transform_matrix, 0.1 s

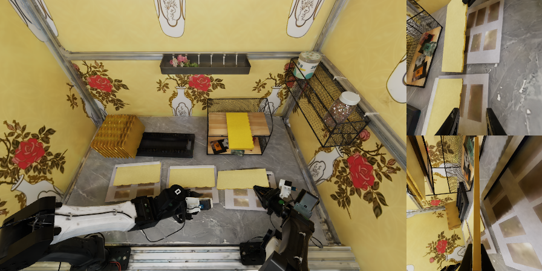R 212 -293 97, 77 53 -36, -30 -19 -93, 4. L 174 -62 105, 38 -70 -60, -88 -8 -47, 30. Camera -76 -70 799, 64 -1 -77, -3 -100 -1
right matrix: 0.562 -0.299 0.771 0.212 -0.827 -0.192 0.529 -0.293 -0.010 -0.935 -0.355 0.097; gripper: 0.004
left matrix: -0.282 -0.881 0.380 0.174 -0.706 -0.077 -0.704 -0.062 0.649 -0.467 -0.601 0.105; gripper: 0.030

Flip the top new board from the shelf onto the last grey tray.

right matrix: 0.571 -0.297 0.765 0.196 -0.815 -0.094 0.572 -0.301 -0.098 -0.950 -0.295 0.096; gripper: 0.000
left matrix: -0.169 -0.942 0.290 0.164 -0.699 -0.093 -0.709 -0.099 0.695 -0.322 -0.643 0.087; gripper: 0.031
